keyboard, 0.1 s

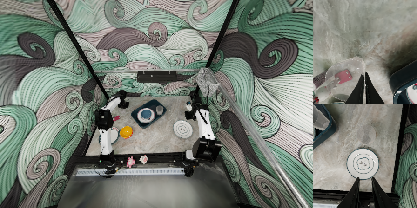R 270 687 436, -3 95 32, 100 0 10, 27. L -352 796 633, -11 95 28, 99 11 3, 5. Camera 894, -1 76 65, 100 1 0

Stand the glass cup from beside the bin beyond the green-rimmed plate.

L> d1 x5
